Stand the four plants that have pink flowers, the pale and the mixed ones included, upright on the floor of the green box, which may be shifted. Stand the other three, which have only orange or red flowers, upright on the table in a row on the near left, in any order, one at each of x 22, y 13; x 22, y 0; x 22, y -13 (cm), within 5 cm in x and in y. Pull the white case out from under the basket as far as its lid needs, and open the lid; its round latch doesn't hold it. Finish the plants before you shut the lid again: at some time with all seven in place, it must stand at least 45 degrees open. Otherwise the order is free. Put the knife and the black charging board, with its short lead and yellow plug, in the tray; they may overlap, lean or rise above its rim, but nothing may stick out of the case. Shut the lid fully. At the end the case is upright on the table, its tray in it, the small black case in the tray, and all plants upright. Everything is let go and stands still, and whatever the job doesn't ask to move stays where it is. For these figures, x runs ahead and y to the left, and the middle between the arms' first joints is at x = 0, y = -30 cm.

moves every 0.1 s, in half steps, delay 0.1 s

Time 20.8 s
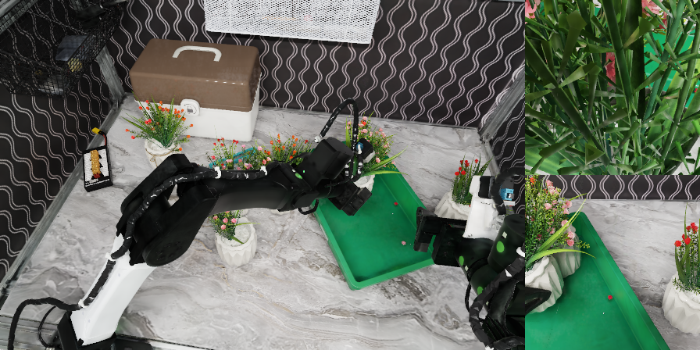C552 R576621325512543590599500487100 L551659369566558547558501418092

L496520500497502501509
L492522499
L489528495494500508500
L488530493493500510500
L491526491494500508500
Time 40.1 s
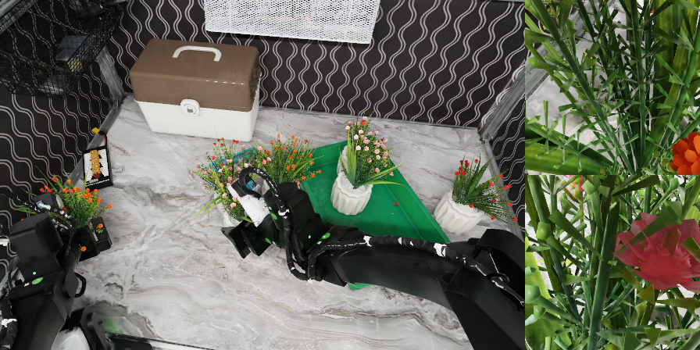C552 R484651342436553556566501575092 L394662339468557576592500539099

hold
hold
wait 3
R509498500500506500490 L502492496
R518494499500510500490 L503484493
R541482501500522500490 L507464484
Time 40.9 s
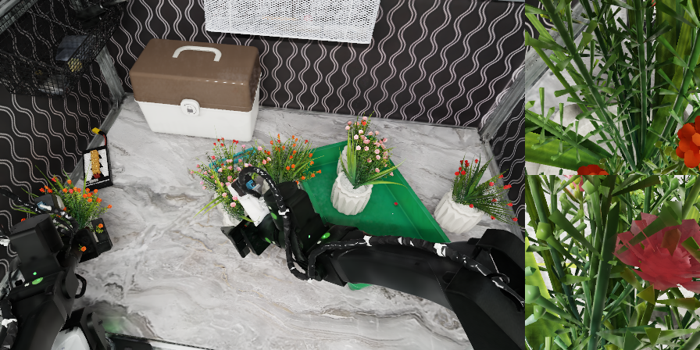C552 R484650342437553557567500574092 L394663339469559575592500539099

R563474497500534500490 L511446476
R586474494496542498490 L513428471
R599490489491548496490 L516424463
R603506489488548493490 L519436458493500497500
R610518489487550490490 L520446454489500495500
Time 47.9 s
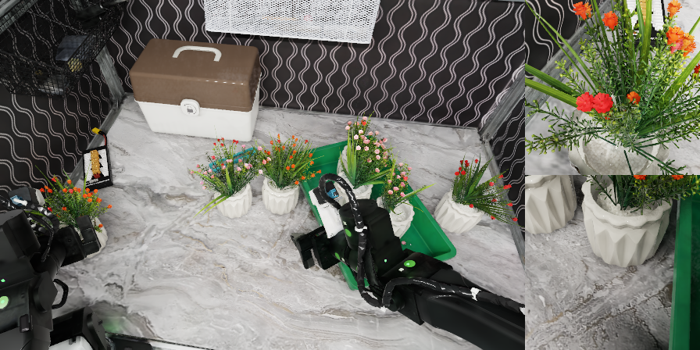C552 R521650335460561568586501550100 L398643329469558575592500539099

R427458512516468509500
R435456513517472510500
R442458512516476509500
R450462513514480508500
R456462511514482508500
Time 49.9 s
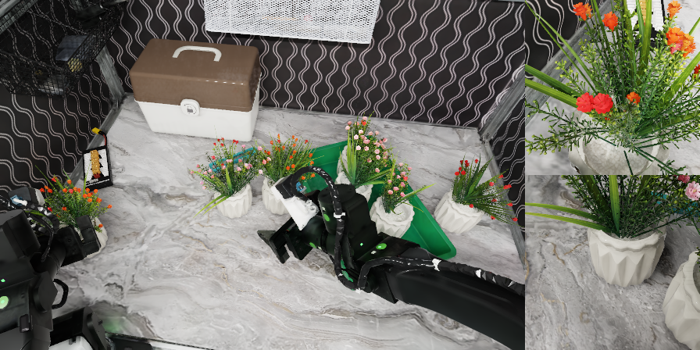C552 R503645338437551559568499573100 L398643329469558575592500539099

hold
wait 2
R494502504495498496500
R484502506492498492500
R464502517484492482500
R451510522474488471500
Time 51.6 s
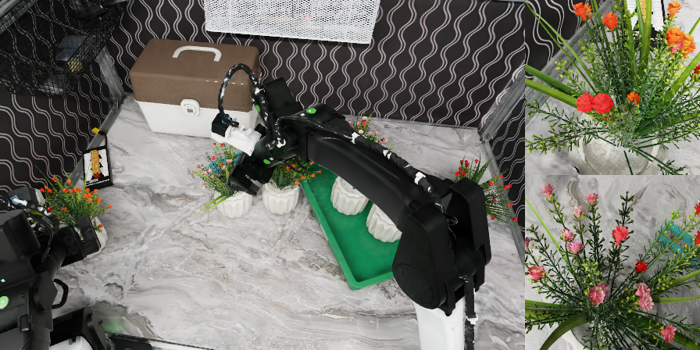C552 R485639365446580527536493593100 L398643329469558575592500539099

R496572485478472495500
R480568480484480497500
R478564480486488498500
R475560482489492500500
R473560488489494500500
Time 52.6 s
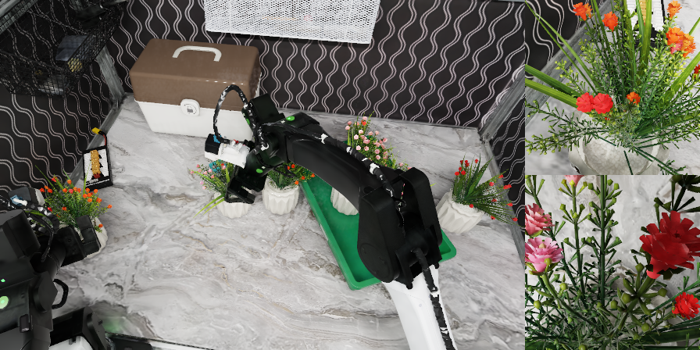C552 R478656367445582514522498598100 L398643329469558575592500539099

R486550496492500499500
R488552497490502498500
R490546498492502499500
R491538496492502499500
R493528495494500499500
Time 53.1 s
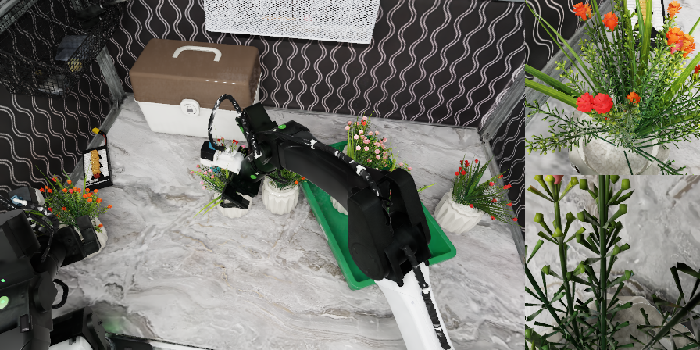C552 R475662367445582513522499598100 L398643329469558575592500539099

R498524495495500498500
R500522496495500498460
R502522495493500497460
R503524493493502497460
R506528492493502495460
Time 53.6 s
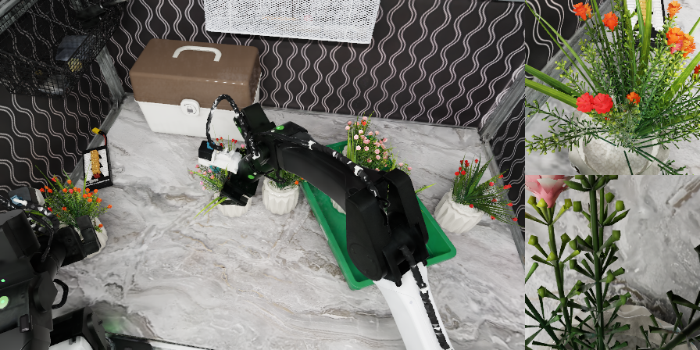C552 R474661368444582514522499598086 L398643329469558575592500539099

R506528492493500495460
R506528492493500495460
R509518491493500495490
R509510491493500495490
R512488488493500495490
R515466485493500495490
R521444483493500495490
R520424485
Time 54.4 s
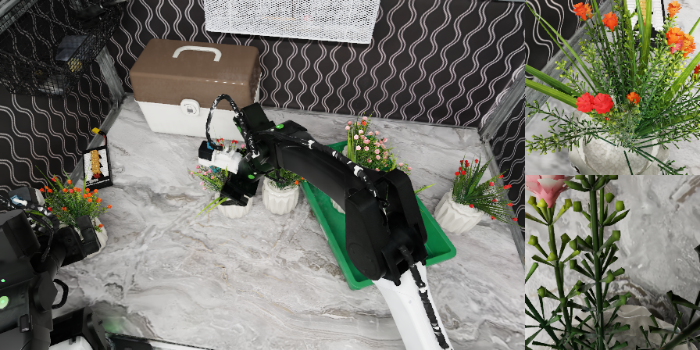C552 R475661367445583511522501597086 L398643329469558575592500539099

R515418491
R508418497505500504490
R506430501506500507490
R503438503508500508490
R501440507509500509490
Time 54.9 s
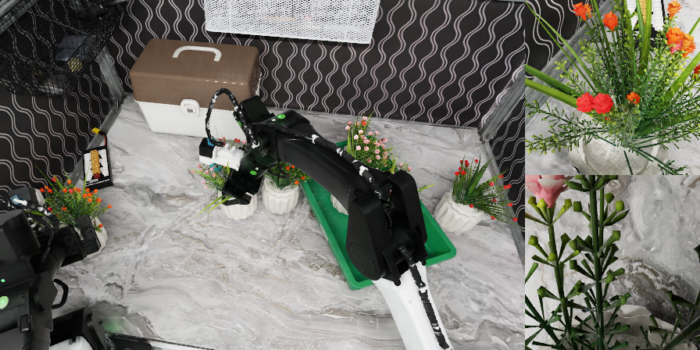C552 R477657364449586507523505597086 L398643329469558575592500539099

R500440509511500509490
R500438509511500509490
R500438509511500509490
R499440508511500509490
R497440507511500509490
R498446505509500509490
R498458505508498508490
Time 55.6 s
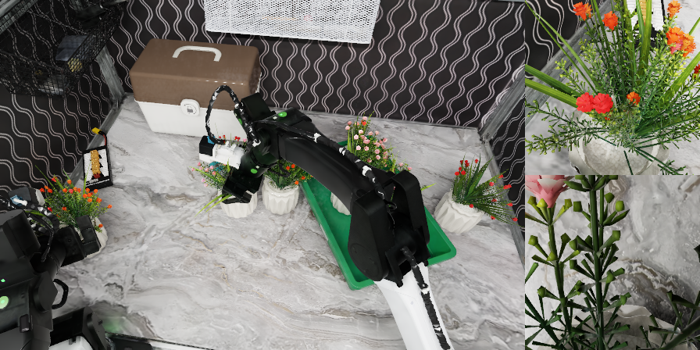C552 R477654364448585509523504597086 L398643329469558575592500539099

R498482504
R500504500
R499518497
R499518497
R497518497
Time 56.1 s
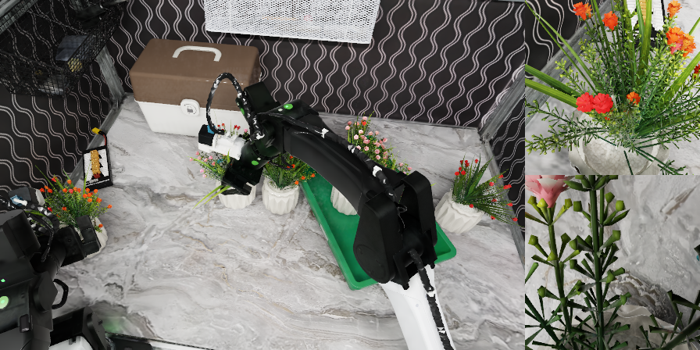C552 R477648365445583512522500597086 L398643329469558575592500539099

R499518497
R501518498
R501518498
R501518498
R501518498
R501510494497504497490
R502500490497506497490
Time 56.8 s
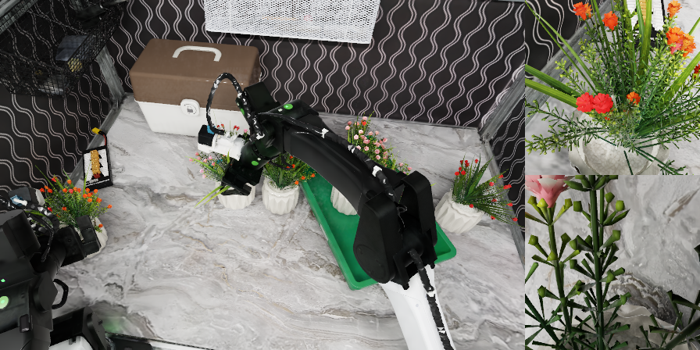C552 R477648365444582512522501598086 L398643329469558575592500539099

R507462470499516497490
R513422455501526498490
R525382439504538500490
R530342432512546503490
R525364454514538504490
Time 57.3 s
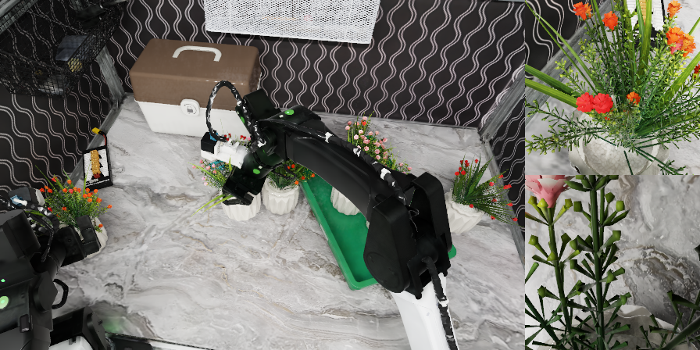C552 R480645357449585512532506595086 L398643329469558575592500539099

R536394468512542503490
R549436473505546498490
R569466467501552494490
R576460466504554495490
R582452473510554498490
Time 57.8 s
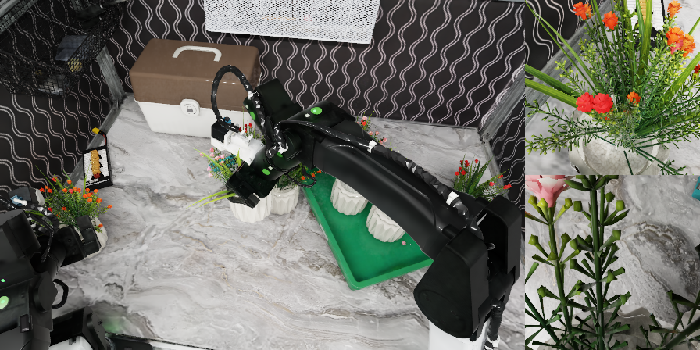C552 R488632347454586524552505585086 L398643329469558575592500539099

R584448483514554502490
R585460491516554503490
R589476498516554503490
R591484503515554500490
R594486509515554500490
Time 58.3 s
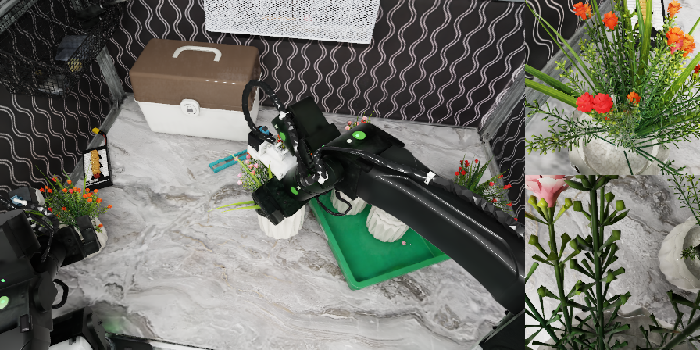C552 R504630339464587534573504568086 L398643329469558575592500539099

R594482511517554501490
R594482509517552501490
R594480504517552501490
R594482504517550501490
R595482503518548499490
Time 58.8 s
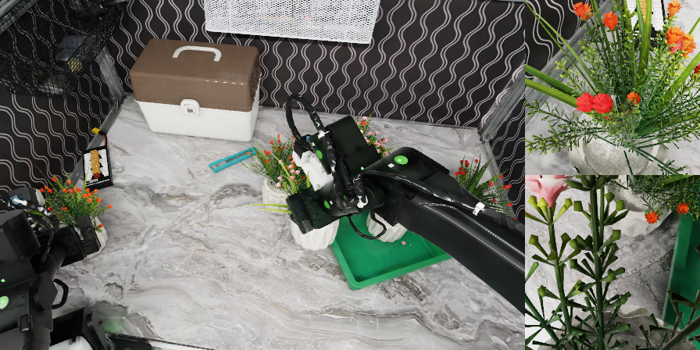C552 R521633336476588542589502546086 L398643329469558575592500539099

R597484503516548498490
R598484502516546498490
R598484500514544498490
R600490496513542495490
R598496495513540495490
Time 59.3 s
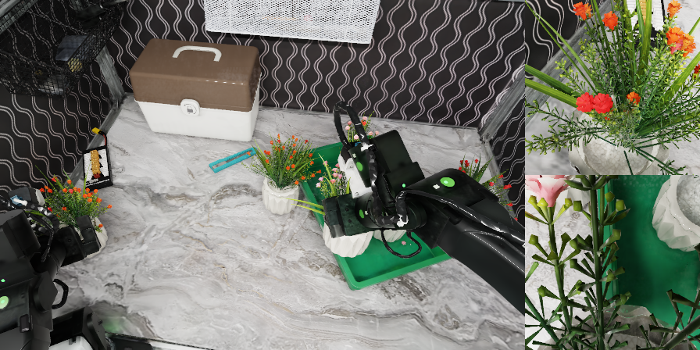C552 R538634333487587548597502523086 L398643329469558575592500539099

R588512493511534494490
R577524495510530493490
R550538505511522494490
R531546514515516496490
R518552519518512495490
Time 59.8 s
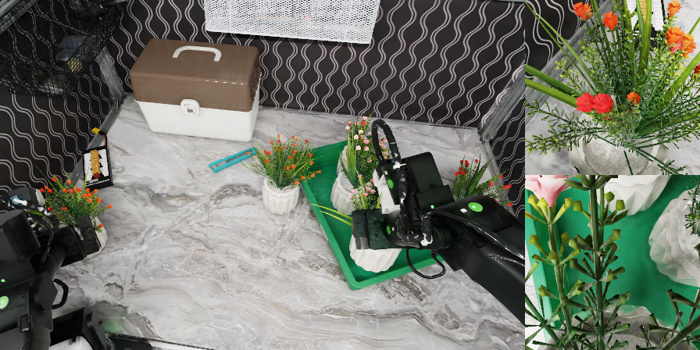C552 R551642328495588547600501508086 L398643329469558575592500539099

R515550524519510495490
R514536528519510495490
R513550515511508496490
R514556502502508495490
R517560492496508494490
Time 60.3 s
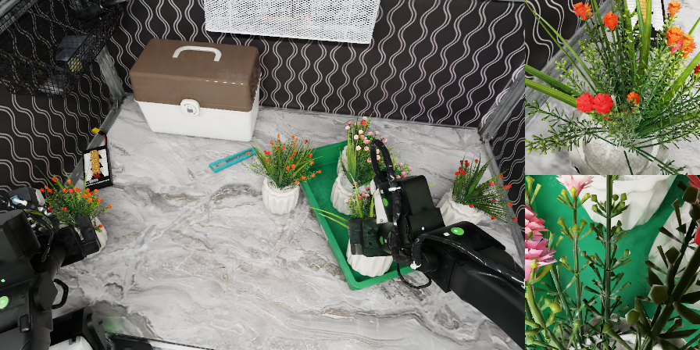C552 R551651332495583556600501506086 L398643329469558575592500539099

R517544492494508493490
R515526496499508493490
R516516498499508493490
R516510498501508494490
R516508498499508493490
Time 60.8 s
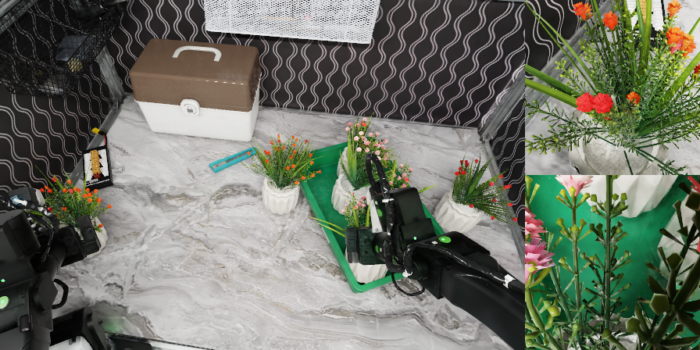C552 R551657331495584554600502507086 L398643329469558575592500539099

R514506498501508494490
R515506496501508494516
R515506496501508494516
R514504498501506494514
R513500499501506494500
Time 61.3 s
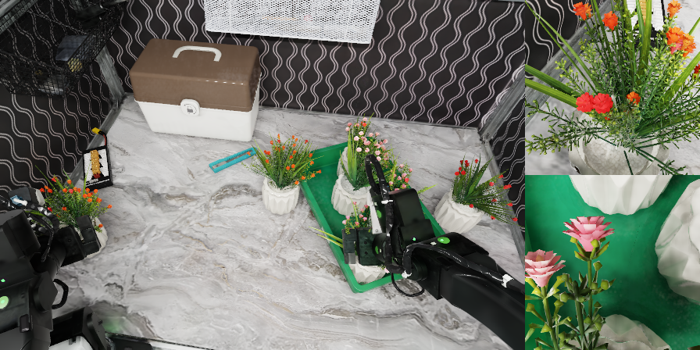C552 R552658331496584554600501505099 L398643329469558575592500539099

R509500500
R505500498
R503492493
R503486488
R503464473
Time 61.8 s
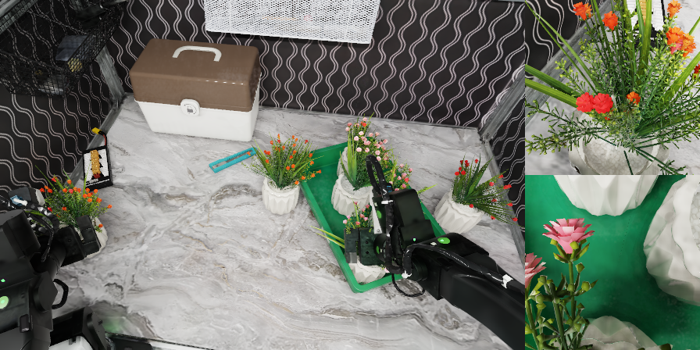C552 R553658331499584555600499503100 L398643329469558575592500539099

R501446463
R499430453
R497420453
R503432453496498500500
R511448455492496499500
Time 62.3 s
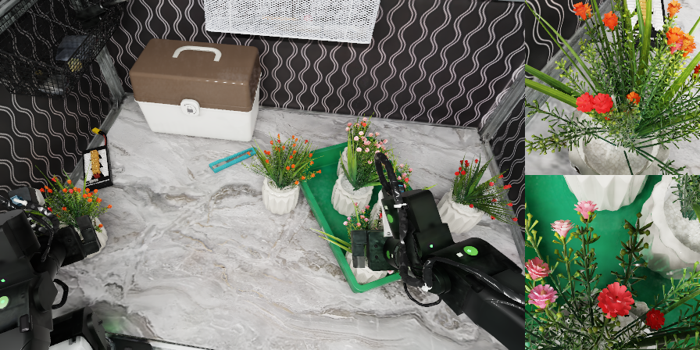C552 R554647324499582557600499503100 L398643329469558575592500539099

R535472456489492495500
R551484459490488493500
R566496466490482493500
R563506471490472493500
R562516479492468494500
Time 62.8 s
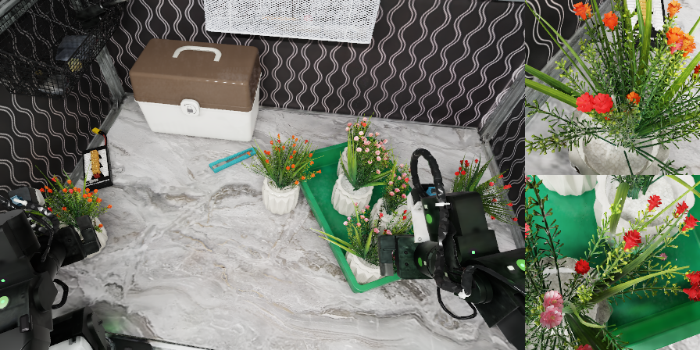C552 R565641318504584555600496500100 L398643329469558575592500539099

R556522483495466498500
R552520492503470499500
R550512505513472501500
R549504522525478502500
R552496536537484501500
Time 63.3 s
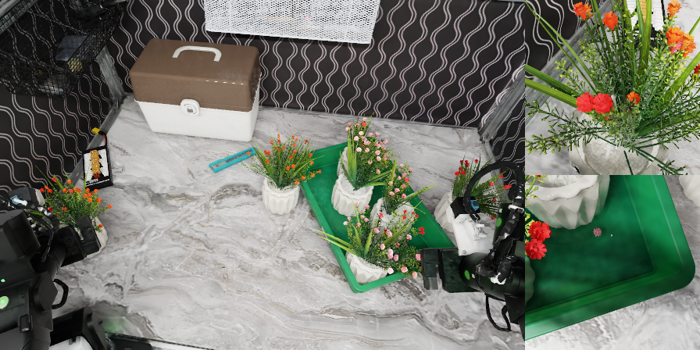C552 R583646314505585552600493501100 L398643329469558575592500539099

R554492546543484502500
R558488552546484501500
R561484555549482502500
R562484558550480500500
R559484554550478500500
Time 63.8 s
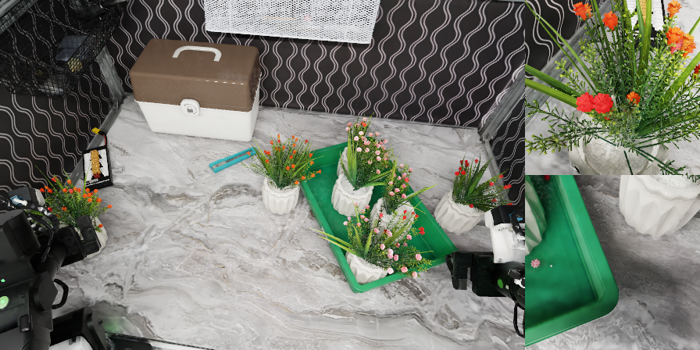C552 R599649317507574567600495495100 L398643329469558575592500539099

R553478554549476498500
R538472547545476496500
R530468542541476496500
R521472536537478496500
R519476530531480499500
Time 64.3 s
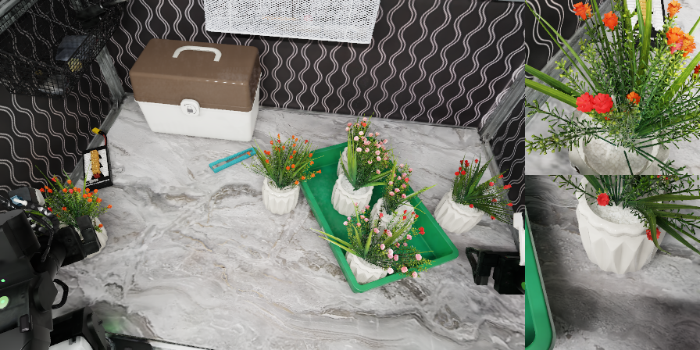C552 R611651323502561579600499498100 L398643329469558575592500539099

R515478526527482499500
R512478523525482498500
R508476521521484496500
R508474521521484496500
R511474520521486498500
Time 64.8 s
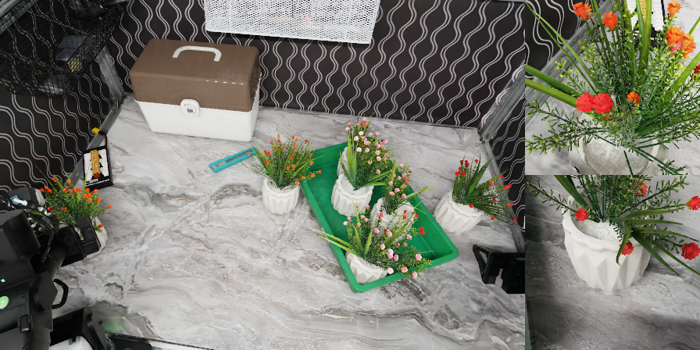C552 R615652325499554584600501501100 L398643329469558575592500539099

R513476519521486498500
R510474517519488497500
R505470518518488495500
R502468516516488494500
R501472513513488495500
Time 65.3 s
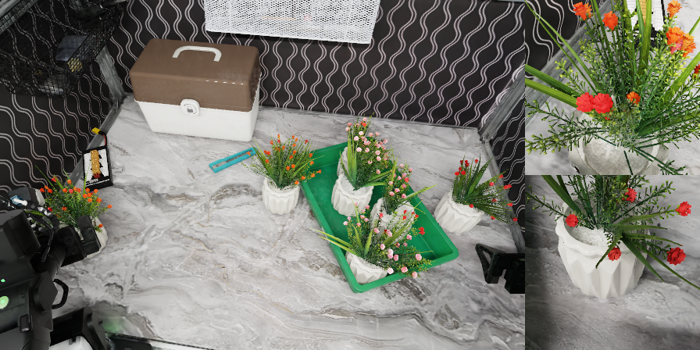C552 R617652326497550587600501502100 L398643329469558575592500539099

R499474513512490497500
R499474513512490499500
R500478511510492498500
R499486506507494499500
R497494503
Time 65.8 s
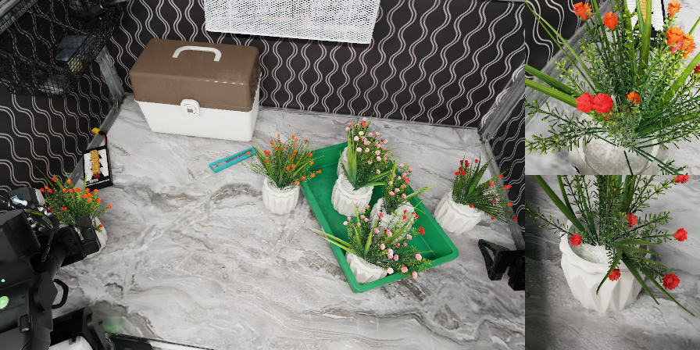C552 R617649327495546589600500506100 L398643329469558575592500539099

hold
hold
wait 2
R499506506497498501500 L508496497499502497500
R500508515 L517494492498506495500
R500514535493492501500 L541490485494514489500
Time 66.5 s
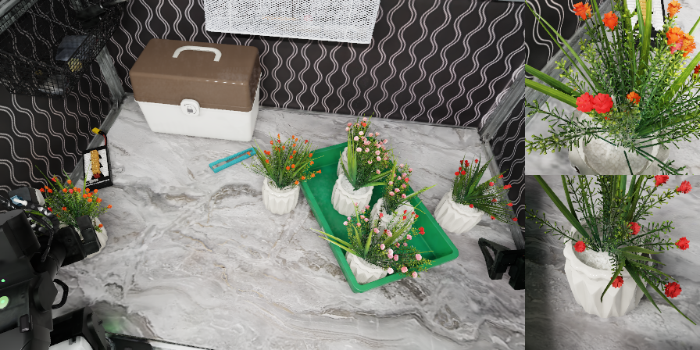C552 R617649328494545589600500507100 L398643329469558575592499539099

R499518552492488499500 L564482478490522483500
R501522566490486498500 L583474480489530480500
R502530569488488497500 L588478478487532479500
R502534569488490497500 L592492484486534483500
R503534571489492495500 L588500489484532486500
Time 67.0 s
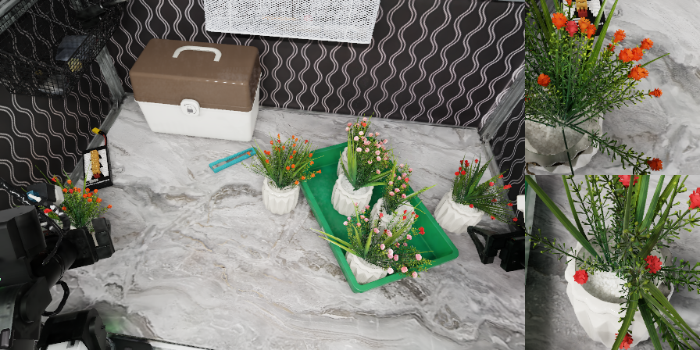C552 R616653339483548586598502518100 L413639327490563577598493519099

R501538568491496496500 L579506500488532493500
R499540567493500497500 L569504513493528497500
R497540562493504497500 L562502527503530499500
R499538561495508496500 L565500542508534501500
R504530554497508497500 L569504552514540502500
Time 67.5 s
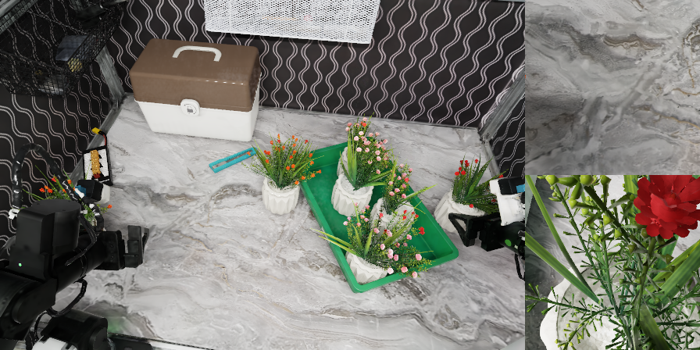C552 R613661352477552582597503525100 L431641328515568572599489490099

R508524547500510496500 L573508558518546504500
R506520536499508497500 L580506562523550502500
R506514527499508497500 L584498563526554501500
R507508518499508497500 L588492563529556498500
R508504512497508497500 L590488564530558496500
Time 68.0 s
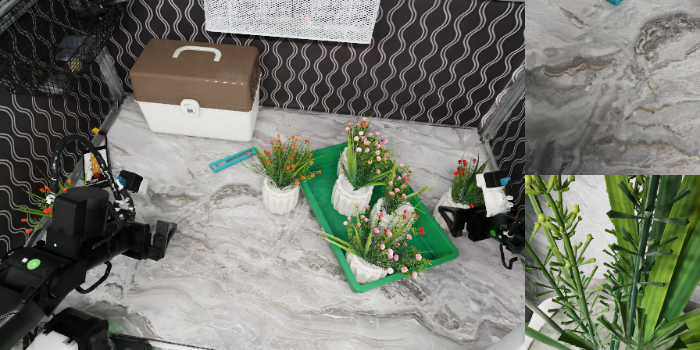C552 R612665359478552583597502525100 L443647337532565569593492464099

R508504508496506498460 L592486560531558494500
R506506507496506498460 L592484558530558491500
R504498506496506498460 L593480556530558491500
R504490506496506498460 L594478555529560489500
R505470504496504498460 L595466553530558487500
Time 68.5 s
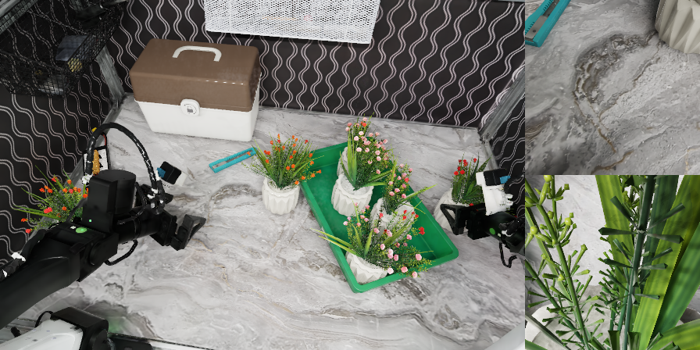C552 R613664360479552583597501524091 L457653347554560559577493436099

R503456503 L590454553531554485500
R503448503 L575450544529546484500
R501438503 L564458533524540486500
R501432507506502496490 L555468524518534488500
R501432507506502496490 L548474519515530491500
